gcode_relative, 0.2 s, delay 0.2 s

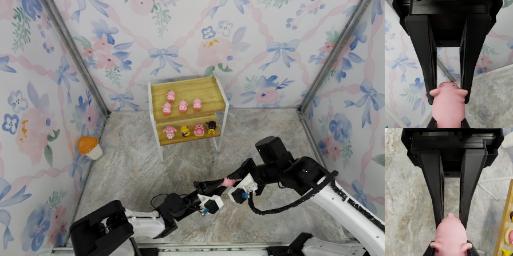R 202 -65 248, 15 68 -72, 65 48 59, 25. L 197 -34 228, 44 -88 18, -64 -45 -62, 21. Camera -79 63 907, 61 1 -79, -1 -100 -2

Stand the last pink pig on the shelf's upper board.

T1 G91 G1 X0.0 Y0.0 Z0.0 A0.0 B0.0 C0.0 S20.0
T2 G91 G1 X0.0 Y0.0 Z0.0 A0.0 B0.0 C0.0 S41.7
